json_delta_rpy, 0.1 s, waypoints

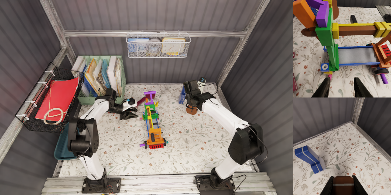R 446 -262 225, 68 -46 -57, -54 -84 4, 25. L 358 126 161, 4 -86 -50, -100 -5 0, 37. Camera -107 67 894, 63 -1 -78, -2 -100 0

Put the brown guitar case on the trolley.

{"right": {"position": {"x": -38.1, "y": 45.6, "z": 19.6}, "rotation": {"roll": 1.0, "pitch": -2.5, "yaw": 10.1}, "grip": 0.00}, "left": {"position": {"x": -0.9, "y": -0.1, "z": -0.7}, "rotation": {"roll": 0.0, "pitch": 0.5, "yaw": 0.1}, "grip": 0.42}}
